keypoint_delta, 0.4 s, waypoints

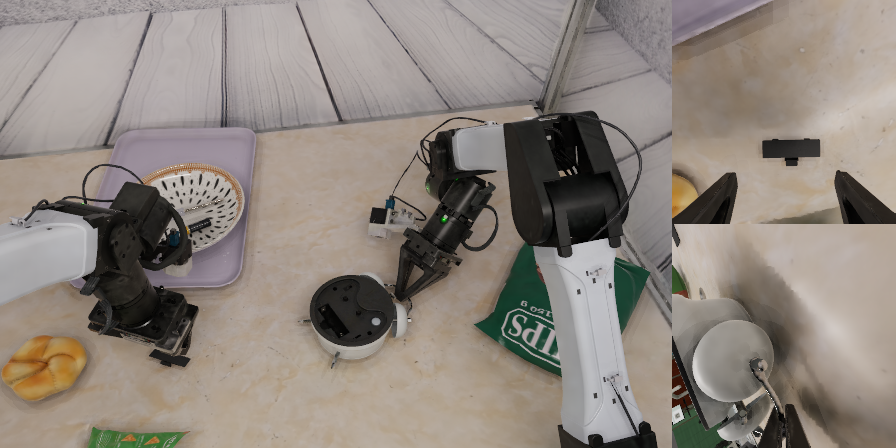R 100 697 472, -53 66 -53, 50 75 43, 5. L -240 665 377, 4 100 7, 95 -1 -31, 70. Camera 718, 0 75 66, 100 0 0

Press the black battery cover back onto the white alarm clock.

R500500500502503502498496498 L504509498500501497491500498
